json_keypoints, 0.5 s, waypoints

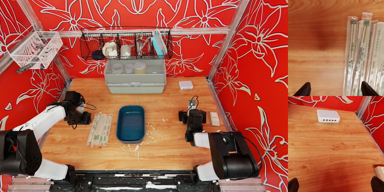R 364 -337 86, 88 -25 -41, -17 -96 22, 97. L 303 307 80, 26 2 -97, 3 -100 -1, 72. Camera -119 -67 805, 65 2 -76, 1 -100 -2
{"right": {"points": [258.3, -306.6, 134.7, 373.7, -280.2, 72.9, 353.5, -392.9, 98.3]}, "left": {"points": [271.7, 304.6, 195.5, 303.9, 261.0, 79.1, 301.6, 352.5, 80.1]}}

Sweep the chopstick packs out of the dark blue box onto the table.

{"right": {"points": [258.3, -306.6, 134.8, 373.8, -280.2, 73.1, 353.6, -392.9, 98.4]}, "left": {"points": [265.3, 305.2, 257.0, 294.1, 259.5, 140.4, 292.9, 351.7, 140.4]}}
